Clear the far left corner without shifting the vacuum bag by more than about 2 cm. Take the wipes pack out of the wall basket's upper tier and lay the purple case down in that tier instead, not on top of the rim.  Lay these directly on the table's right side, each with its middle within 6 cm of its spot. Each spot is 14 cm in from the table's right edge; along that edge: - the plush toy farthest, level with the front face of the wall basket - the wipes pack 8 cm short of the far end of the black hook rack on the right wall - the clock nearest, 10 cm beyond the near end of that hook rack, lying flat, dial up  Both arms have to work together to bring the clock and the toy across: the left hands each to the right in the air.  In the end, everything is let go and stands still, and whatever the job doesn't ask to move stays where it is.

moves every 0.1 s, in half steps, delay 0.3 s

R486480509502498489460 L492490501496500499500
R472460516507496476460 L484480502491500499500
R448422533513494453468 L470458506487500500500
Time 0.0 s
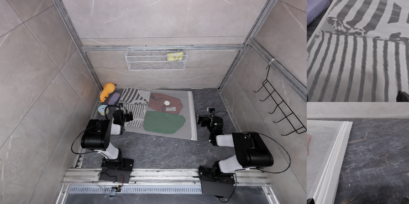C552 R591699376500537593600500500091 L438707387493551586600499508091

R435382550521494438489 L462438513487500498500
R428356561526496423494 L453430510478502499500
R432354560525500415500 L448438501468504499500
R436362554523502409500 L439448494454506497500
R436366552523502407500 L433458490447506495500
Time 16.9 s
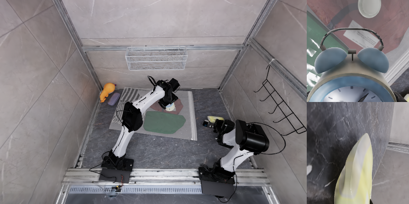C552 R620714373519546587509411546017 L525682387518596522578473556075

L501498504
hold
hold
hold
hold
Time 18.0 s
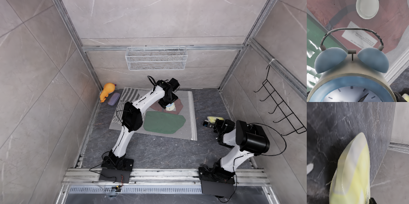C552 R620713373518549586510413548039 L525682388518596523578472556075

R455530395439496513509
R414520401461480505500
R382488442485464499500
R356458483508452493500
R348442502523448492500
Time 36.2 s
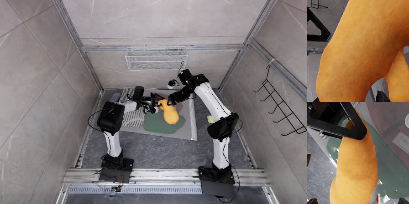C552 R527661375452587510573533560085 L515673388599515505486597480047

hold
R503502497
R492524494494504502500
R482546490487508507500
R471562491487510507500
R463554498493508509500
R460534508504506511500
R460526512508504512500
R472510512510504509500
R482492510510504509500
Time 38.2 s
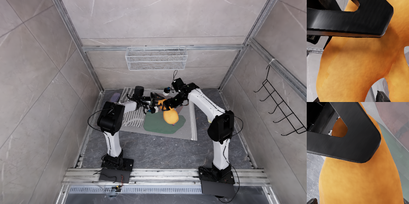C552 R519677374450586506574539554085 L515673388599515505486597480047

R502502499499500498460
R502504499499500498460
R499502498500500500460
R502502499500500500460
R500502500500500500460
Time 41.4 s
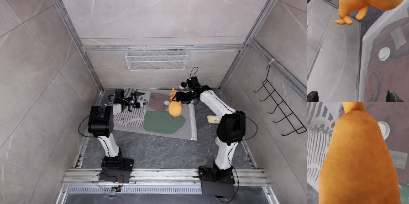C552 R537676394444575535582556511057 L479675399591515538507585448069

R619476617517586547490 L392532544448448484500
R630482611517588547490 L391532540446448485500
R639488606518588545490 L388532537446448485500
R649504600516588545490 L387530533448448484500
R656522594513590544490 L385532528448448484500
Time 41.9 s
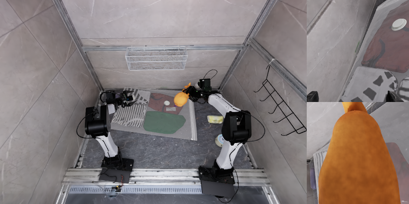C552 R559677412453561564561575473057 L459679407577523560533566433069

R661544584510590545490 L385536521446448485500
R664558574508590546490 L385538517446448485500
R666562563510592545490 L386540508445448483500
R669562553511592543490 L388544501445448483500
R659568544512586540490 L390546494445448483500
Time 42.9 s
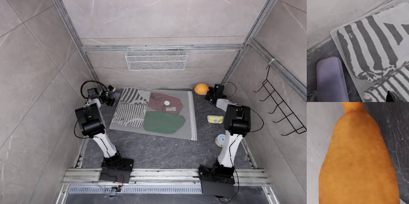C552 R614694433512550586477585453057 L415688413536556575583519447069

R525558517513514500490 L470578523469474490500
R522560514510512499490 L486568528481482494500
R520548508510510499490 L497540522490490497500
R518538504508510497490 L501514521
R518526502506510498490 L497498520
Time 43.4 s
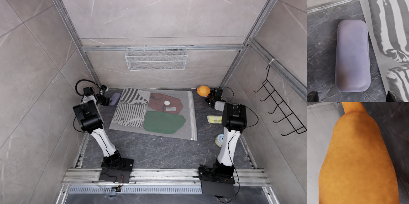C552 R620706436520548585465585460057 L400700413522573565595500468069

R518518504506508498490 L494494519
R518522502504508499490 L496494518
R518522502504508499490 L496498514
R515522501502508499490 L501502508
R513516500502506499490 L501504504
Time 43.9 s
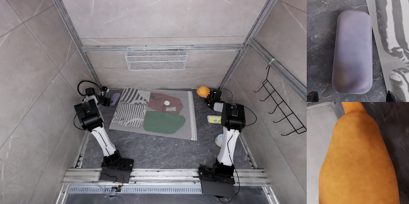C552 R620708436521547586465586462057 L401702414521574564595499470069

R508504499
R504498499
hold
hold
R497502499
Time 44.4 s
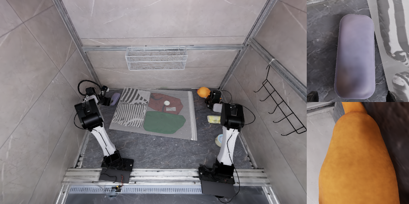C552 R622711437524545586464586465057 L400702416521573565595500470069

hold
hold
R497492492498500501521 L506516511500502500516
R495484487498500501521 L512532521500502500516
R493468467500500500518 L516546528500502500509
R485458444 L517554530
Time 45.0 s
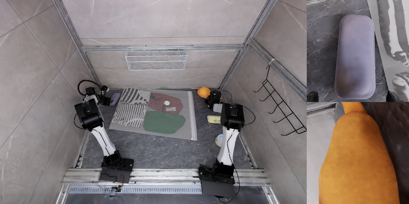C552 R623711436525545586464586465058 L400702416521573565595500470073

R483428428 L510546528
R487398426 L503538527
R492382439 L499530528
R495384449 L501528527
R498428465 L500520519
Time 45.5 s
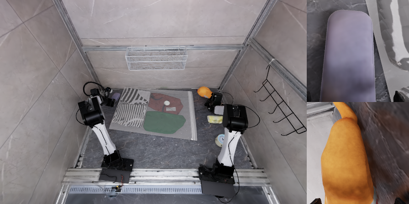C552 R621708427525547585464586463077 L404712421522574563595499468085

R498474475494498500500 L500510511
R496504482490498501500 L497502503
R495512485488498502500 L496498501
R496506489492498501500 L496500501
R497500491494498500500
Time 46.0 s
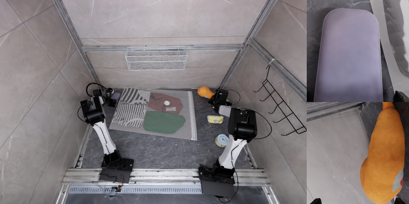C552 R621690421526541587464588469077 L405716424522574564595499469085

R497496492
R496492495
R497488499
R498488501
R498492501
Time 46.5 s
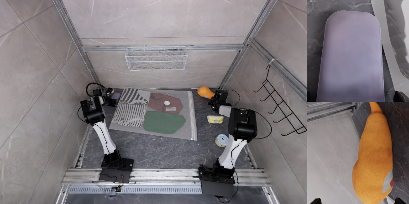C552 R621693420525546585464586465077 L404716424521573565595500469085

R499496503
hold
hold
R489492500503494497488 L500502500500500500460
R478486499504488494488 L500502500500502500460
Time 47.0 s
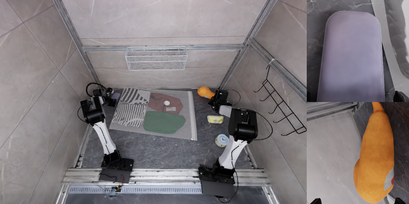C552 R621691419525546585464586464077 L404716425521573565595500469085

R461478497507480489493 L502502499500502500460
R445466500512474485500 L502502499500502500460
R428454500516466480500 L502502499500502500460
R411446501521460476500 L502502499500502500460
R398440500522454473500 L501474497
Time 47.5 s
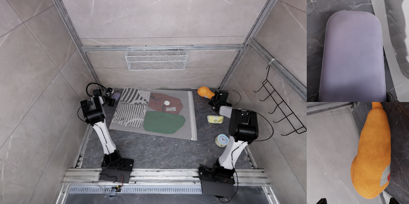C552 R619691418522545586468587462066 L404716425521573565595500469061

R395438496524450471500 L501448497
R394436493525450470500 L502406495
R392436489525450470500 L504366494
R390438483525450470500 L538338493509506497490
R389438479523448469500 L569320493515510495490
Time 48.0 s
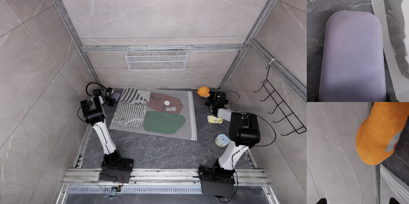C552 R602683416503535594492593465066 L404715424522574563595498469061

R390440475523448469500 L619342488521518486490
R388442471524450471500 L659372489522524479490
R389450467522450471500 L682404481522526473490
R389454462522450471500 L684420476522524471490
R393456459519450470500 L676420477526522472490
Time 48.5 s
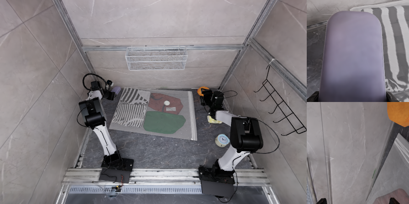C552 R583672411479525594518596478066 L416691425527569567593499463061

R395458454517450471500 L670408479533522474490
R396462450515450471500 L669402475537520472490
R397464447515450471500 L670402470537520472490
R399464446515452471500 L668408465537520472490
R401460446517452471500 L666410459537520472490
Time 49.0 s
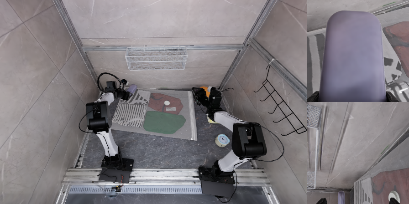C552 R566663404458520588536593496066 L449686420546560565585489449061

R399456455518454473500 L661416450536518470490
R400456463517456475500 L654416444538518470490
R409470487512466481500 L645418441538514470490
R417486504510474486500 L634418440539512472490
R433502521506484492500 L607420448537508472490
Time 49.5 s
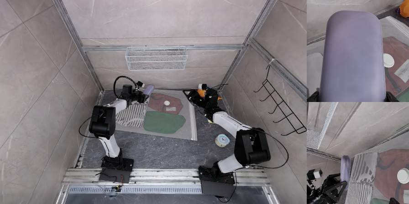C552 R548657394438522575549585516066 L484681411565544562574485434061

R445522532498490494500 L581420459534506475490
R465526527497496497500 L540426480529500479490
R477516519 L513436495522496484490
R485504512 L496448501517494488490
R485502512 L495458498512494492490
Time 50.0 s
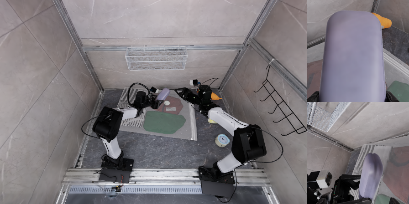C552 R535654394429523567552580528066 L511676398578527557562486423061

R487502511 L494464496511496494490
R488502513 L494468496509496495490
R489502512 L496468495509498495490
R493500511 L499468496509498495490
R498496505 L501478496505500496490
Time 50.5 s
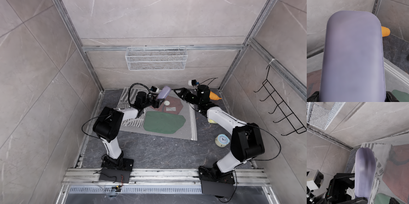C552 R534655394429523566552580528066 L511674399577523560563487423061

R499494503 L501492497
R499492503 L501504497
R499494503 L502508499
L502508499
L500508500
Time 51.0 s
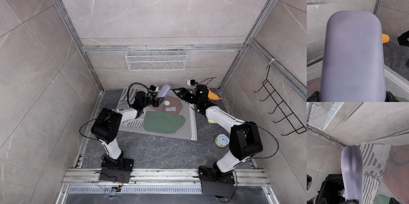C552 R533655396429524566553580528066 L511669399577518561563489424061

R499504498 L500508500
R499504498 L500508500
R499504498 L500508500
R502504499 L500506500
R502504499 L500508500
R502504499 L500506500
R502504499 L500506500
R502504499 L500504500
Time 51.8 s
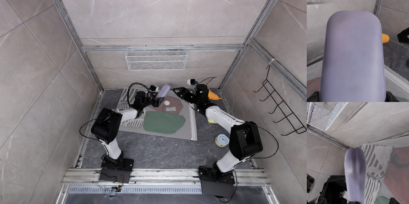C552 R533654396429522567552580529066 L511669399577518561563489424061

R502504499
R502504499
R502504499
R502504499
R486504513
R469506528501498502500
R457506540
R449498543505496502500
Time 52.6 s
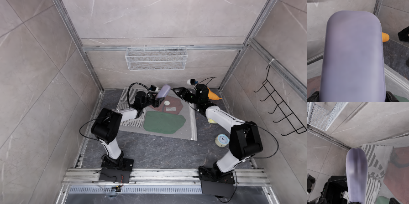C552 R533654396429523566552580529066 L511669399577519561563488424061

R453490542507498502500
R457484540509500501500
R471482527507502502500
R484484514507502502500
R494484506
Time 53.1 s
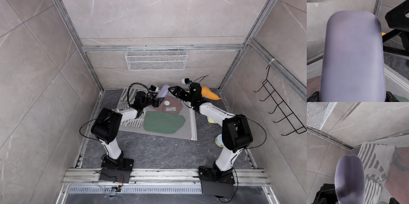C552 R525659403427524564552581528066 L511669399577519561563488424061

R498482505
R498484505
R498486505
R497486503
R497488503
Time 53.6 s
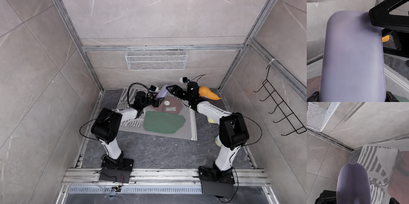C552 R523659405427523565552580529066 L511669399577519561563488424061

R498494501
hold
hold
hold
R500502500498500501460
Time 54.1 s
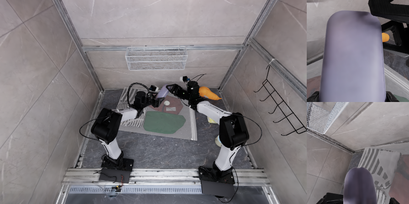C552 R522657406428521566551580531066 L511669399577519561563488424061

R500502500498500501460
R500502500498500501460
R497500499500498500467
R497500499500498500467
R497500499500498500467
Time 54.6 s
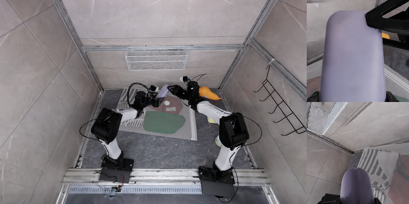C552 R523657406428521566552580530033 L511669399577518561564489424061

hold
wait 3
L500502500501500502523
L500502500501500502523
L500502500500500500521
hold
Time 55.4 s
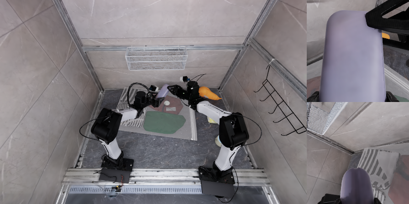C552 R523657406428521566552580530033 L511669399577519561564488424062

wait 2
L489498493
L480494486
L465486474
L456468465
R506482506500510506490 L442444461509500497500
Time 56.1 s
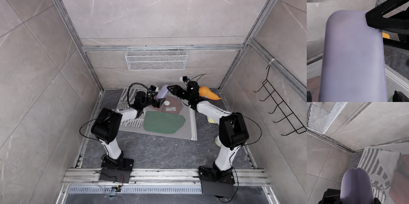C552 R522657406428521566551580530033 L510671398577520561564488424083

R510464511501520515490 L436434461513498495500
R521430522501536527490 L432430464517496494500
R532396531503550539490 L432430469519494493500
R549362536506564549490 L429422478522490490500
R561334536509572556490 L427414485528488488500
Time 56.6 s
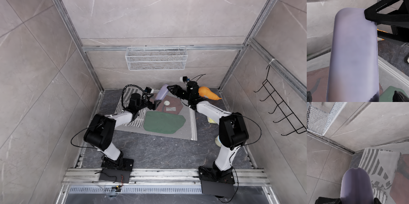C552 R522657407429521567550582527033 L502667392575519563565488425083

R576316529512578559490 L428408489531486487500
R586312521513580561490 L430404488533486486500
R595322511511582562490 L438406488531488485500
R601338503505582562490 L444410486531488485500
R596362513503572556490 L455424486525492487500
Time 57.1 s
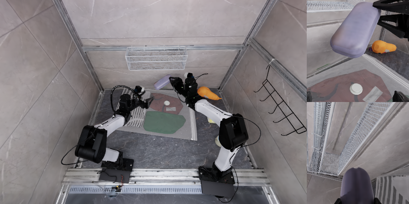C552 R526639414453507588536592512033 L488655390570507571572494431083

R589380524504564547490 L464436487521494488500
R569426546502546531490 L475450488516496492500
R544486565496530514490 L485462488513498493500
R524534557488518502490 L492470488509500495500
R518550538484512497490 L492474488509500495500
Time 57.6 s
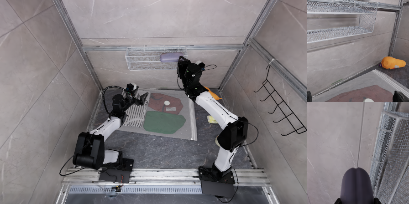C552 R538601417493485599506599515033 L479644390564493577577498436083

R521536518487510498490 L492476488508500497500
R524512507494508500490 L492476488508500497500
R525504504498506501490 L492478490508500497500
R522504503498506501490 L496486495
R520504503498506501490
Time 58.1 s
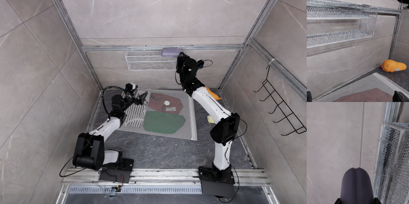C552 R539603424500488599505599512033 L478642389564491577577498436083

R513504502
R506504498 L498504501
L499504503
L499504503
hold
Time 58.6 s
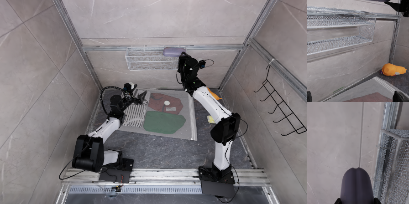C552 R542603425503488599505599511033 L478639388564487576577500436083

hold
hold
R501494496
R501492496
R501492496
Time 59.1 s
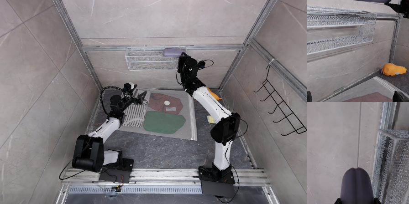C552 R542604425503489599505599511033 L478639388563487576577500436083

R501492496
R500492517509500497490
R501492538518500492490
R498492560527500486490
R495500582532498482490
R484512593531496479490
R479514592532496476490
R478506577530494470490
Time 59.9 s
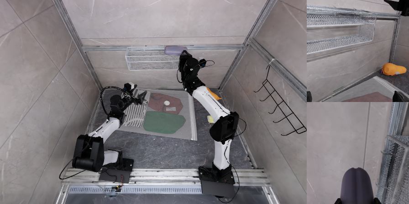C552 R544601431505480598508598520033 L478640389563488576577499436083

R480500564527494467490
R483502542516492454490
R482506527505492443490
R479518520495492430490
R478522521490492423490
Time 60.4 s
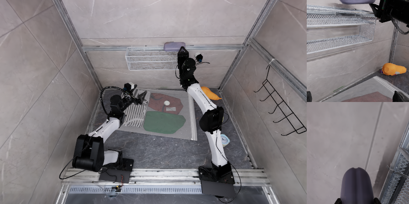C552 R543602445500464593521591535033 L478640389563488576577499436083

R476524517490492429490
R476526517489494438490
R476544521489494455490
R475556526488494470490
R477568531486496479490
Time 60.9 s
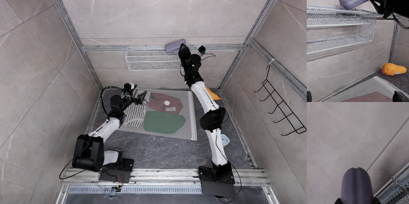C552 R544599445487467594549580535033 L478640389563488576577499436083

R483562529489496487490
R486554526492496490490
R487548524493496492490
R489546523494498494490
R492538520494498496490
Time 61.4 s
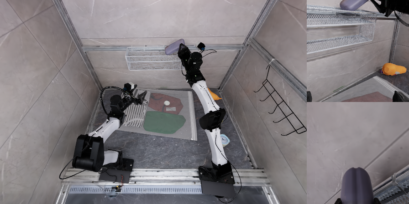C552 R542599445482471594559573534033 L478640389563488576577499436083

R495520510
hold
hold
hold
hold
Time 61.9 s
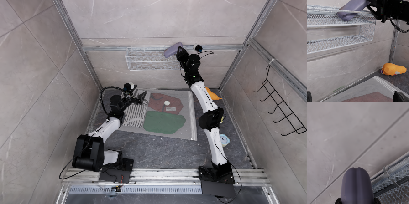C552 R541605448479474594560573533033 L478640389563488576577499436083

hold
hold
hold
hold
R502498499501502502514
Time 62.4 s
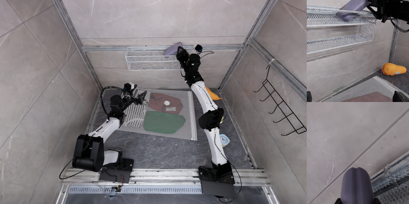C552 R541605448479475594561572533033 L478640389563488576577499436083

R500498500501502502514
R502498499501502502514
hold
hold
hold
hold
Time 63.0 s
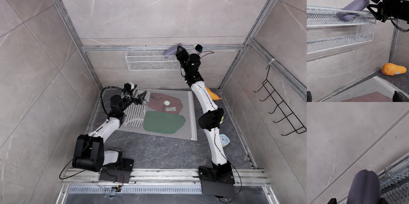C552 R540605448479475594561572533046 L478640389563488576577499436083

R506502498500504487500
R510504499500506477500
R518506496501510460500
R525508493499514449500
R526500465497512456500
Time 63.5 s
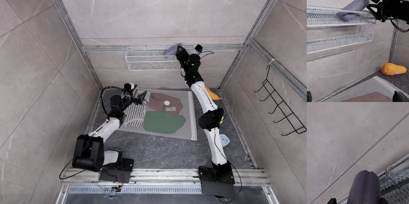C552 R540605448479473594562571534046 L478640389563488576577499436083

R525492438498510469500
R520480412500506481500
R516456399506504492500
R508436396513504500500
R505416394518502502500
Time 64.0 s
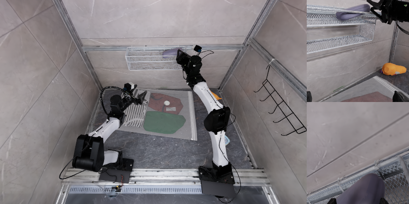C552 R543611442477484596579555528046 L478640389563488576577499436083

R501412417521500505500
R502420444519500506500
R506438468517502505500
R505458479511502502500
R503462480509500501500
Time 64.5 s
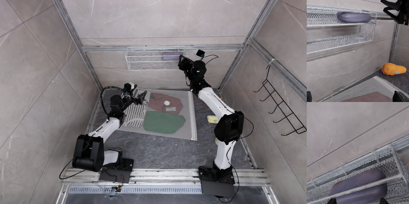C552 R544607429478483596580553528046 L478640389563488576577499436083

R503462480509500501500
R502464480509500501500
R502466480507500502500
R501474485505500502500
R499486492
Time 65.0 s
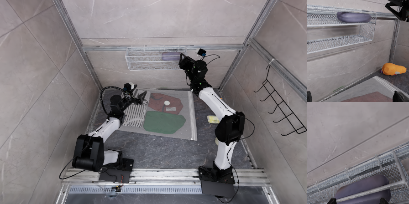C552 R544606428479482596580553528046 L478640389563488576577499436083

hold
R498510505
R498512505
R498510505
R498512505
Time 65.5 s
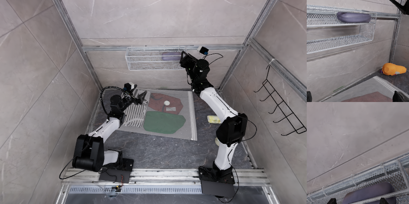C552 R544601425479478595580553530046 L478640389563488576577499436083

R498510505
R498510505
R498510505
R498510505
R499510504
R499510504
R499508504
R499508504
R499506504
R499506504
R499506504
R499504504
R499504504
R499504503
hold
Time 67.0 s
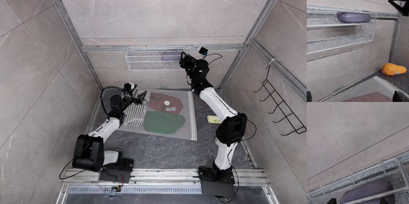C552 R544602426479479595580553529046 L478640389563488576577499436083

done
